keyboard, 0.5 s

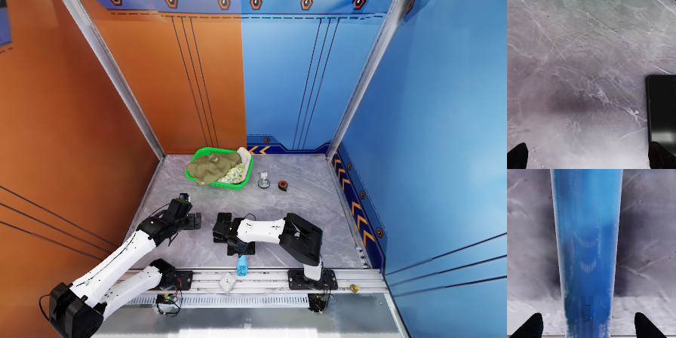R -58 862 239, 3 100 -2, 100 -3 3, 73. L -299 762 354, 0 83 56, 100 0 0, 93. Camera 892, -1 76 65, 100 1 0

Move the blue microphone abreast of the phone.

R> d1 f5 x1
